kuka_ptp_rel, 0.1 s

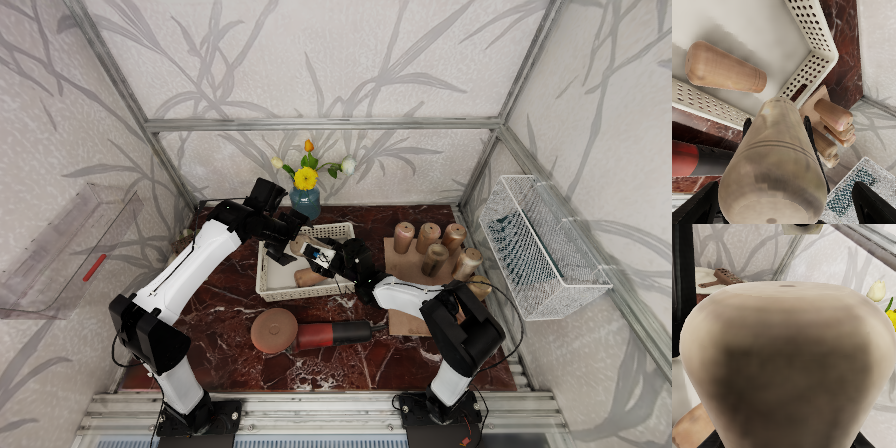R joints 35 99 52 33 -13 -36, 389 13 195, 65 73 -22, 71 -46 53, 59. L joints -30 105 108 -62 16 -85, 369 41 264, 31 -49 -82, 67 -49 55, 94. Camera -91 -45 878, 64 -1 -76, -4 -100 -1

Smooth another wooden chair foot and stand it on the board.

R: PTP_REL {A1 0.00, A2 0.00, A3 0.06, A4 -0.02, A5 0.01, A6 -0.03}
R: GRIP(19.2)
L: PTP_REL {A1 0.52, A2 -0.81, A3 1.30, A4 -2.00, A5 0.02, A6 1.12}
L: GRIP(94.8)
